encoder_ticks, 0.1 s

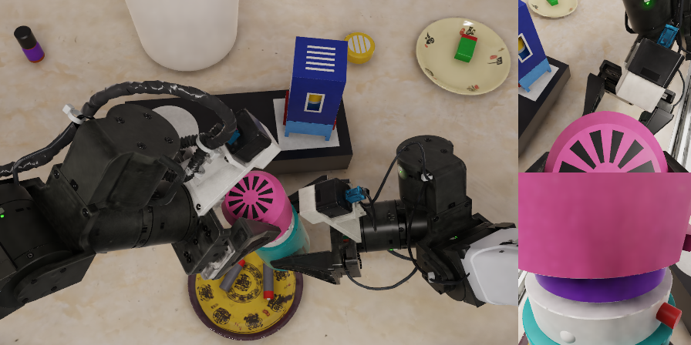R joints 26 89 23 33 -62 -28, 207 -42 120, -1 97 -25, 100 1 -2, 66. L joints -50 71 54 -22 14 1, 205 -4 219, 30 -74 -61, -88 -46 13, 66. Camera 3 -2 745, 41 -2 -91, -1 -100 2
2341,3057,2310,2423,1348,1729,66,1478,2858,2658,1802,2209,2060,66

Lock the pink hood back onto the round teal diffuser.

2341,3057,2310,2423,1348,1729,24,1459,2891,2703,1756,2172,2035,25
